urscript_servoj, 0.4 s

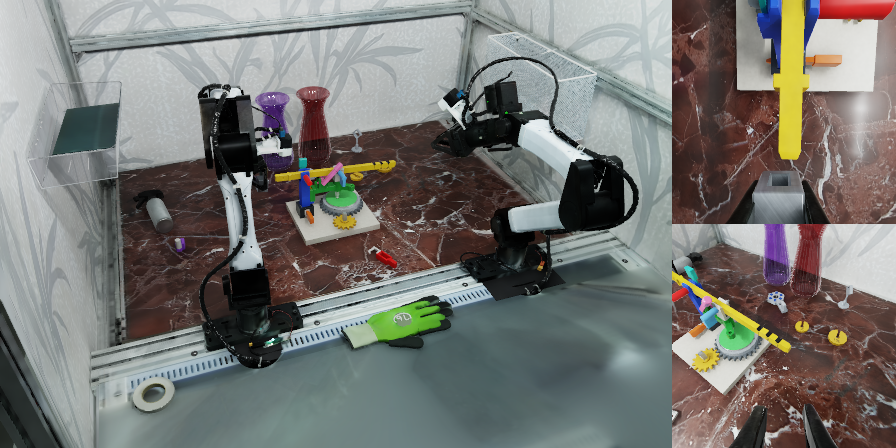R joints -2 39 37 -31 -33 -20, 245 -224 220, 72 52 -46, 59 -81 0, 25. L joints -7 104 87 -69 20 80, 343 202 132, 2 -35 -93, -100 -4 -1, 26. Camera -805 397 861, 76 -26 -60, -32 -95 0
servoj([-0.0330, 0.6768, 0.6472, -0.5461, -0.5768, -0.3478]) # right
rq_move(187) # right
servoj([-0.1224, 1.8103, 1.5260, -1.2111, 0.3545, 1.3956]) # left
rq_move(185) # left

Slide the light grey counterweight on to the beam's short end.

rq_move(184) # right
servoj([-0.1310, 1.7866, 1.5304, -1.2155, 0.4363, 1.4044]) # left
rq_move(255) # left
